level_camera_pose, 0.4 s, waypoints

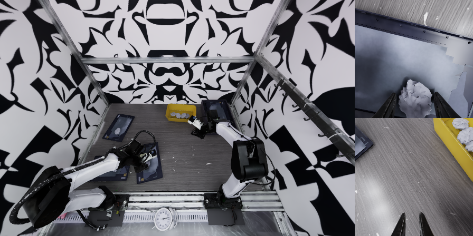R 112 700 427, -60 76 25, 50 12 86, 20. L -197 780 242, 29 95 13, 45 -1 -89, 53. Camera 801, 0 78 62, 100 -1 0
R528675357440576525550512586020 L451695310529595513545499411053

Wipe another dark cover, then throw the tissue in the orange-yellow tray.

L451695310529595513546499411000
